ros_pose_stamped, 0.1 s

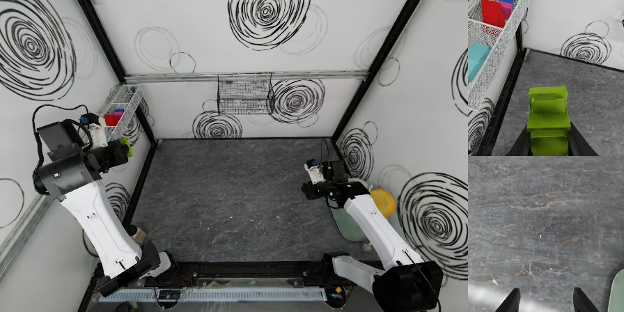R 290 -257 172, 54 14 -83, 26 -97 1, 50. L 273 407 444, 81 4 -58, 18 -97 18, 31. Camera -125 55 885, 64 0 -77, -1 -100 -1
right_pose: {position: {x: 0.2903, y: -0.2571, z: 0.1723}, orientation: {x: -0.947, y: -0.126, z: -0.292, w: 0.035}}
right_gripper: {position: 0.0496}
left_pose: {position: {x: 0.2732, y: 0.4068, z: 0.4437}, orientation: {x: 0.881, y: 0.123, z: 0.455, w: 0.040}}
left_gripper: {position: 0.0305}

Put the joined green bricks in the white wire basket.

right_pose: {position: {x: 0.2904, y: -0.2571, z: 0.1724}, orientation: {x: -0.947, y: -0.126, z: -0.293, w: 0.035}}
right_gripper: {position: 0.0508}
left_pose: {position: {x: 0.2802, y: 0.4387, z: 0.4747}, orientation: {x: 0.857, y: 0.061, z: 0.511, w: -0.012}}
left_gripper: {position: 0.0000}
